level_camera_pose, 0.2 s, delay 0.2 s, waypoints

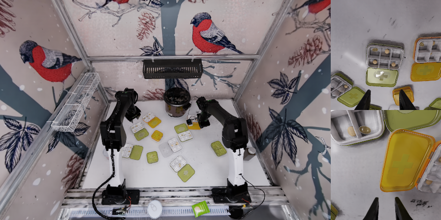R 252 832 551, 2 100 4, -14 -4 99, 21. L -225 767 562, 1 100 4, 75 -3 66, 36. Camera 887, -1 76 65, 100 1 0
R563708388502600504486496599021 L444692390501600504575497566036

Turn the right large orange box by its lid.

R561710387500600504483496599020 L444692390501600503575498566036
